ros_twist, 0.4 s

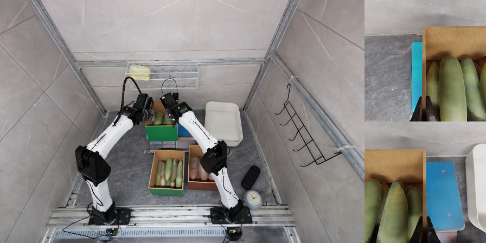R 488 -36 248, 66 -2 -75, -1 -100 2, 4. L 486 132 246, 67 -1 -75, -1 -100 0, 4. Camera -109 -72 913, 63 1 -78, -1 -100 -2

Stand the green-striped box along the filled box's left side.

right_twist: {linear: {x: -0.180, y: 0.109, z: 0.053}, angular: {x: 0.10, y: -0.09, z: -0.03}}
right_gripper: {position: 0.000}
left_twist: {linear: {x: -0.177, y: 0.108, z: 0.069}, angular: {x: 0.03, y: -0.11, z: 0.02}}
left_gripper: {position: 0.000}
